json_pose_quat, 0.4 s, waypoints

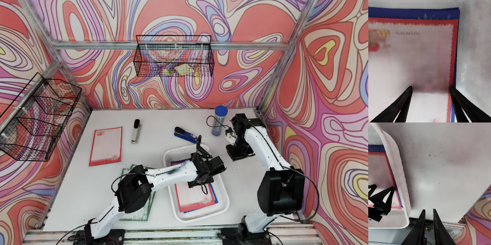R 293 -287 139, -1 -1 -100, 25 -97 0, 17. L 241 -124 30, 26 -5 -96, 19 -98 10, 71. Camera -99 -41 883, 64 -1 -77, -1 -100 0
{"right": {"position": [0.293, -0.287, 0.139], "rotation": [0.003, 0.992, 0.127, -0.004], "gripper": 0.017}, "left": {"position": [0.241, -0.124, 0.030], "rotation": [0.039, 0.985, 0.103, 0.130], "gripper": 0.071}}

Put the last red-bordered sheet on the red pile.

{"right": {"rotation": [0.002, 0.992, 0.126, -0.005], "gripper": 0.016}, "left": {"position": [0.239, -0.118, 0.024], "rotation": [0.034, 0.986, 0.102, 0.125], "gripper": 0.080}}
